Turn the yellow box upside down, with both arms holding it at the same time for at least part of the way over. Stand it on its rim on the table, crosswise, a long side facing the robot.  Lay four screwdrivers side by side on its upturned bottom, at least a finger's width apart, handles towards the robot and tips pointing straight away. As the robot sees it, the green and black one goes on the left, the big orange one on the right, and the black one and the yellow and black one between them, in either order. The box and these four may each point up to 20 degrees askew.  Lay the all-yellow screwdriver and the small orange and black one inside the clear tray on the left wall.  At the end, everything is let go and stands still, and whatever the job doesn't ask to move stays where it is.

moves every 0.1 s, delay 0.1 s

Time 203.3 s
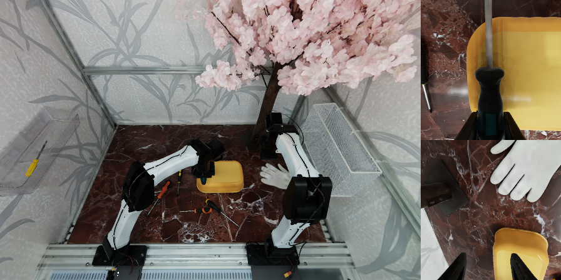C550 R563683379502595532493532406049 L493706361499598518600500504030

hold
hold
L500500501500500501514
L500500500500500501511
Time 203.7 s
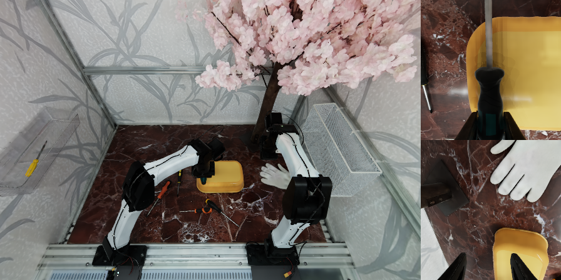C550 R563683379502595532493532406049 L493706361499598518600500503030

L500500500500500500510
L500498499
L500496498
L500496498
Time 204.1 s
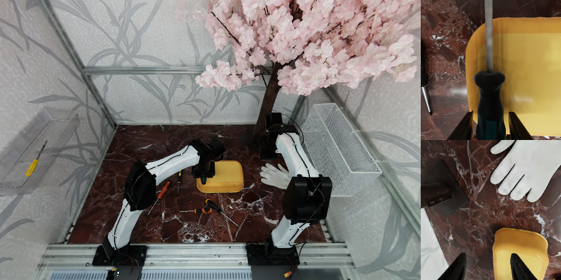C550 R563683379502595532492532406049 L493708361498598518600501504040

L494477501498500500500
L488458503495501501500
L476458508491501501500
L463474506485502502500
L451503498479503505500
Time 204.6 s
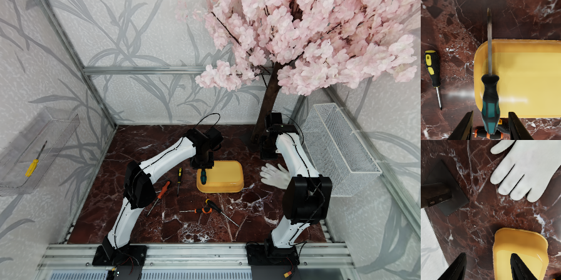C550 R563683379502595532492532406049 L491694367502598520600497504040

L452518496476505505500
L459523496477505502506
L466523497480506498506
L480516495485505497500
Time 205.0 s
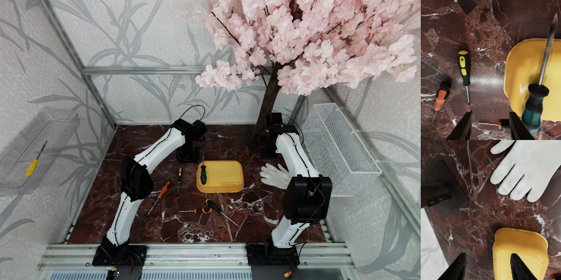C550 R563683379502595532492532406049 L475697370498600502600502504044

L484516494487505496500
L487518494487504497500
L487521494487503497500
L489520494488502498500
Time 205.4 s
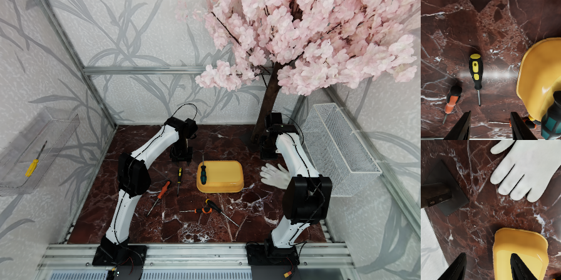C550 R563683379502595532492532406049 L467701372501600492600499501045

L490517494489501498500
L493514493491502498500
L495513492491501498500
L495512492491501498500
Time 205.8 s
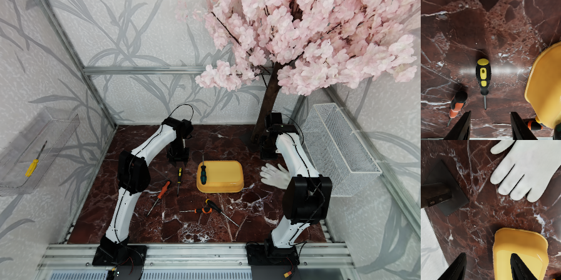C550 R563683379502595532492532406049 L464704373502599487600498500045

L496513492491500498500
L495513492491500498500
L495512492492500499500
L497510492492500499500
